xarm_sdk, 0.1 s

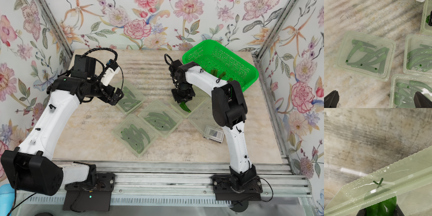R 390 -88 35, 2 0 -100, 29 -96 1, 29. L 318 211 230, 51 -33 -80, -55 -84 -1, 90. Camera -148 13 885, 51 0 -86, 1 -100 1
right.set_servo_cartesian([390.2, -88.3, 34.7, 179.5, -0.9, 17.2])
right.set_gripper_position(260)
left.set_servo_cartesian([317.5, 211.3, 229.7, -179.6, -37.2, -33.3])
left.set_gripper_position(816)

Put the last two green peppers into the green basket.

right.set_servo_cartesian([393.0, -87.2, 45.9, 180.0, -2.3, 17.6])
right.set_gripper_position(247)
left.set_gripper_position(818)
